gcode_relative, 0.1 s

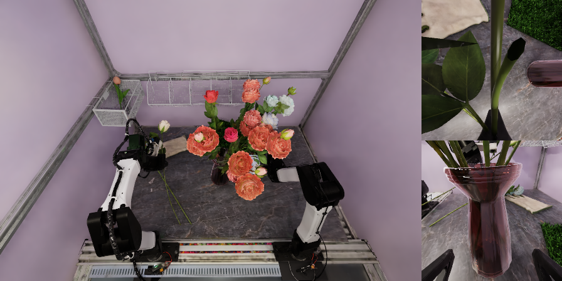R 353 -71 134, 6 99 -9, 100 -7 -4, 93. L 332 280 179, 44 -39 -81, -12 -92 37, 0. Camera -121 60 878, 65 0 -76, 0 -100 -1

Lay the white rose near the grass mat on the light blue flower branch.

T1 G91 G1 X1.1 Y-0.8 Z0.5 A0.2 B-0.1 C-0.4 S93.3
T2 G91 G1 X-1.3 Y3.3 Z-8.7 A0.3 B2.2 C1.0 S0.0
